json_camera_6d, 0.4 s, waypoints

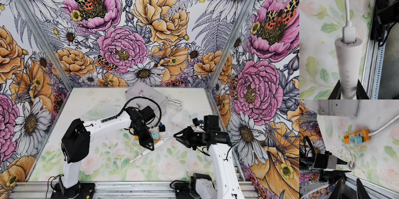R 138 189 730, -69 12 71, 55 73 41, 24. L 10 255 775, 45 82 36, 17 32 -93, 23. Camera 868, 1 -65 -76
{"right": {"position": [0.138, 0.189, 0.730], "rotation": [0.470, -0.674, 0.570, 0.549, 0.729, 0.408], "gripper": 0.024}, "left": {"position": [0.010, 0.255, 0.775], "rotation": [0.879, -0.477, -0.006, 0.168, 0.323, -0.931], "gripper": 0.023}}

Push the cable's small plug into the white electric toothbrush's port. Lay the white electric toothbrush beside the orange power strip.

{"right": {"position": [0.165, 0.152, 0.733], "rotation": [0.282, -0.880, 0.381, 0.714, 0.458, 0.530], "gripper": 0.024}, "left": {"position": [-0.002, 0.274, 0.797], "rotation": [0.894, -0.425, 0.144, 0.367, 0.508, -0.779], "gripper": 0.012}}
